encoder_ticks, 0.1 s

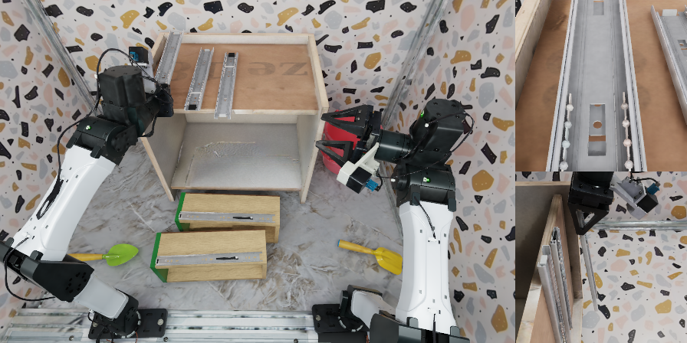R joints -13 63 82 -20 -83 -90, 235 -187 493, 34 94 0, 0 0 100, 66. L joints -25 90 109 -36 -21 -5, 432 180 458, 96 -4 -26, -4 -100 1, 40. Camera -160 -49 878, 62 -1 -79, -2 -100 0
1904,2769,2984,1822,1098,1029,66,1769,3068,3289,1639,1812,1988,40

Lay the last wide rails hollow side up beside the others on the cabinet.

1904,2769,2984,1822,1098,1029,66,1771,3083,3272,1603,1821,1978,0
